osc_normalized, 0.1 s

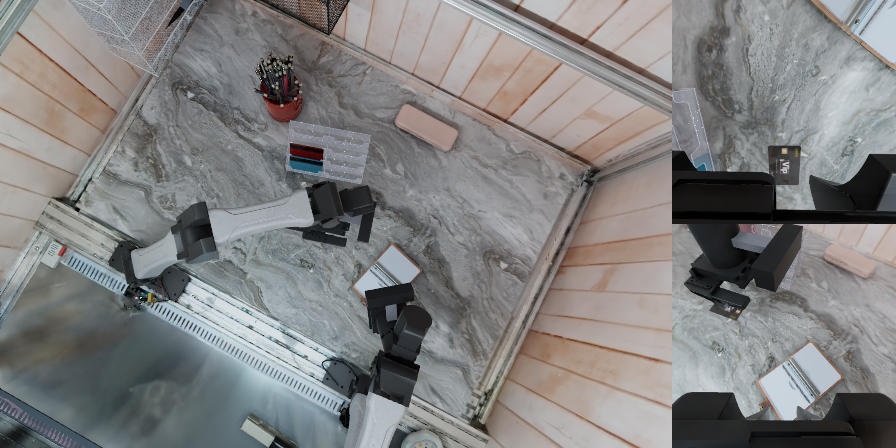R 204 -235 118, 54 44 -72, 62 -78 -1, 31. L 304 1 67, 0 -2 -100, -96 -28 0, 70. Camera 188 -124 1182, 12 6 -99, 47 -88 0

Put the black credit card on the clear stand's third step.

[-0.002, 0.002, -0.002, 0.000, 0.000, 0.000, 0.18, 0.001, -0.002, -0.016, 0.000, 0.000, 0.000, -0.84]
